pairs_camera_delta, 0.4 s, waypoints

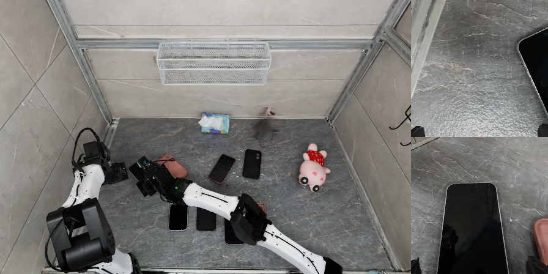R -238 164 970, -59 -12 80, 71 -55 44, 83. L -366 159 906, -14 29 95, 93 -28 23, 90. Camera 899, 0 -63 -77

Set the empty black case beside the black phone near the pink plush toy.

R: position x=+6 y=-1 z=-10 rotation rx=-1.1 ry=+1.2 rz=-1.0 grip=-1 | L: position x=+0 y=+0 z=+0 grip=+1
